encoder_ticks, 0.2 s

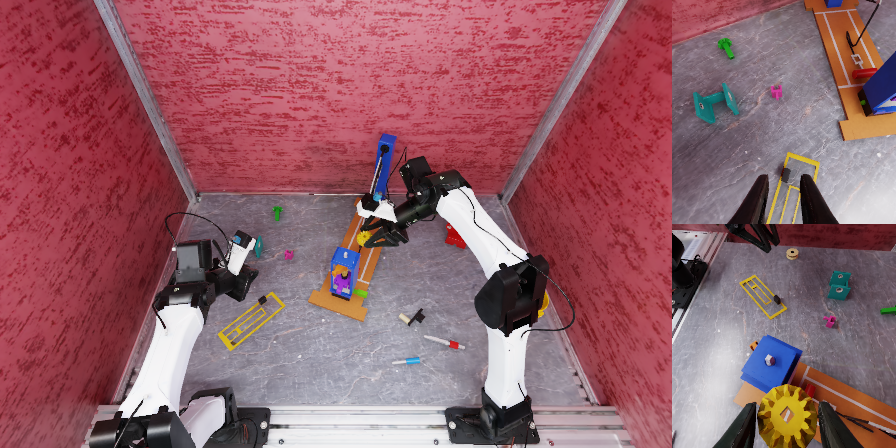R joints 21 119 121 -74 -48 -67, 373 -26 244, -8 76 -64, 99 11 0, 42. L joints 7 62 46 -32 26 25, 307 269 182, 66 -36 -66, -48 -88 0, 22. Camera -127 61 893, 64 -1 -77, 0 -100 1
2286,3403,3428,1203,1496,1286,42,2132,2748,2575,1684,2346,2337,22

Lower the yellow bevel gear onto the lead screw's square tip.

2316,3458,3502,1140,1404,1217,0,2132,2748,2575,1684,2346,2337,22
